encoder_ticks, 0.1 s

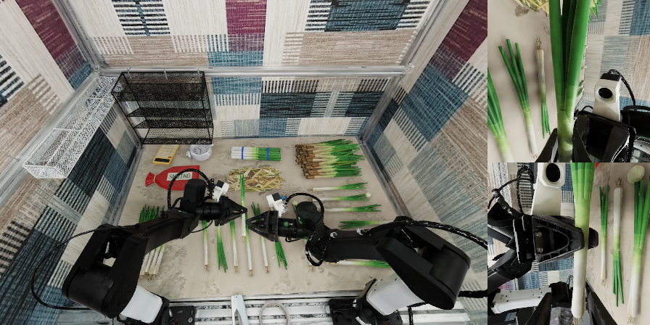R joints 41 92 27 53 -36 80, 235 22 134, 21 96 -19, -1 -19 -98, 36. L joints -20 91 39 14 55 -54, 290 52 118, 13 -92 -37, 2 -37 93, 13. Camera -45 51 798, 63 -1 -78, -4 -100 -1
2511,3098,2351,2647,1634,2955,36,1821,3084,2497,2202,2669,1432,13

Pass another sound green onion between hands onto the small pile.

2466,2834,2272,2344,1761,2908,36,1895,3000,2570,1846,2653,1658,11
